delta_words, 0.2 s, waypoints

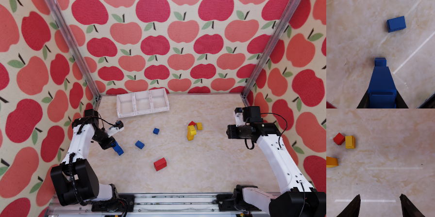R 349 697 414, 0 87 49, 100 1 -1, 59. L -288 745 387, 23 96 17, 67 -3 -74, 31. Camera 883, -2 77 64, 100 2 0

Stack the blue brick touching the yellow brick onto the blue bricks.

R right 0 tipaway 0 open 1 L right 4 down 16 away 6 tipaway 0 close 12
